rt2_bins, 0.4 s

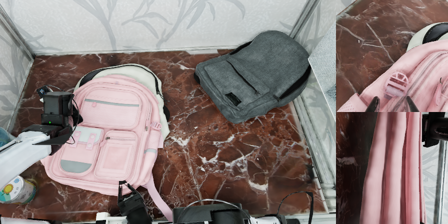R 144 113 65, 89 43 -12, 11 6 99, 42. L 385 328 99, 65 35 -67, 51 -86 4, 27. Camera -7 -26 789, 48 0 -87, -4 -100 -2

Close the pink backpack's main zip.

0 128 128 128 128 128 128 253 132 130 122 129 124 128 184
